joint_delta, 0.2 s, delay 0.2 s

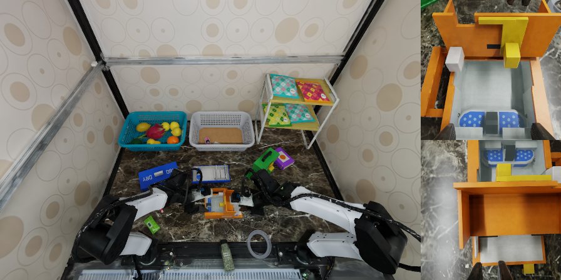R joints 42 73 37 -27 -22 -45, 165 -73 73, 4 56 -83, 100 0 5, 16. L joints -26 78 27 -9 43 51, 192 83 59, 3 -78 -63, -100 -3 0, 65. Camera -122 65 875, 64 0 -77, 0 -100 0

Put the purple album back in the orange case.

R329446510378451417516 L500500501485491501501
